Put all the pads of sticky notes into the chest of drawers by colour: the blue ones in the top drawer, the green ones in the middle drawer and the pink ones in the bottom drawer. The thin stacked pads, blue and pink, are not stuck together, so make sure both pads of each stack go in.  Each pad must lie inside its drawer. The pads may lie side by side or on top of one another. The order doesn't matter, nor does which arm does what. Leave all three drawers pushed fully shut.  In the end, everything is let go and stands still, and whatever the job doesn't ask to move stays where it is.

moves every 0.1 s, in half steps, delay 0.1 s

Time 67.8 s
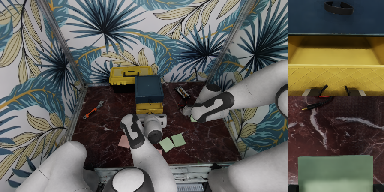C551 R592694361501600500600499506073e606554292 L514692363497561579600500505029e497600240

L499498424503494501500
L499498424503494501500
L500498426503494501500
L502498431503494501500
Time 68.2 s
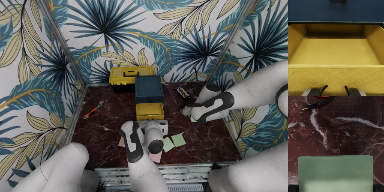C551 R592694361501600500600499506073e606554292 L515692352497562579600500504029e492599229

L503498437505494502500
L504498455505494502500
L504498470505494502500
L502498486507494501500
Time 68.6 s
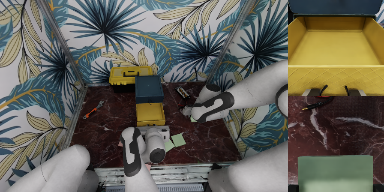C551 R592694361501600500600499506073e606554292 L516692342497562578600500504029e486599221

L501498497507494501500
L499496503507494501500
L499496503507494501500
L499496503507494501500
L499496503507494501500
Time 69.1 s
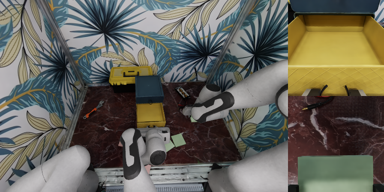C551 R592694361501600500600499506073e606554292 L516692341497563578600500504029e485599219

L499498503507494501500
L498498505507494501500
L497498508504496500500
L495498509
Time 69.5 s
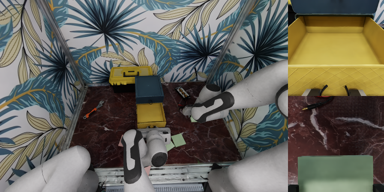C551 R592694361501600500600499506073e606554292 L516692340495561579600500506029e484602216

L492498508
L494498505
L494498505
L494498505
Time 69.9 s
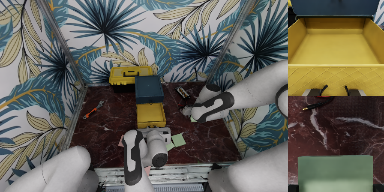C551 R592694361501600500600499506073e606554292 L517692341495560580600500506029e484604215

L494498505497498499520
L494498505497498499520
L498488495497500499514
L503478481
L503452457493504499500
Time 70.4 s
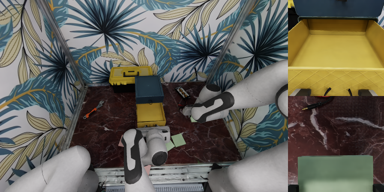C551 R592694361501600500600499506073e606554292 L515691342493559580600500508049e484603215

L502430436487504499500
L492426429470506500500
L483432431452510500500
L465448446429512499531
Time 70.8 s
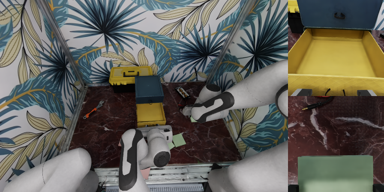C551 R592694361501600500600499506073e606554292 L516681337493562578599498510048e476595213

L455460459411514498531
L449476468400518496517
L449488468393522495500
R488496499 L449502468393530495500
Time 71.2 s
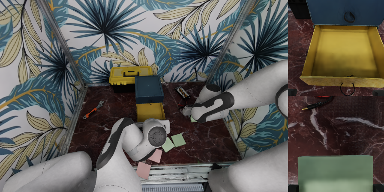C551 R592694361501600500600499506073e606554292 L509670336495585553600501509078e462570225

R477494497 L453508468395536496500
R447480495 L453508477402544502500
R420468492501496502500 L452502491409552503500
R388442484501492502500 L440504509421566509500
